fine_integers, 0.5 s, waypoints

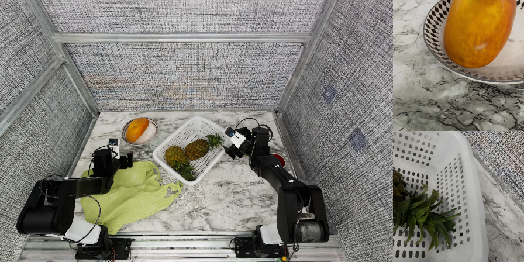R 410 -219 164, 77 46 -44, 63 -64 44, 93. L 392 310 77, 88 1 -48, -1 -100 -4, 93. Camera -125 -58 868, 64 0 -77, -1 -100 0
40986,-21944,16385,-22944,-13330,-16524,9320,39203,30987,7729,-26757,501,-15914,9319

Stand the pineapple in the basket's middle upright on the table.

43290,-13537,17162,-18819,-21606,-10960,9320,39203,30987,7730,-26757,501,-15914,9320
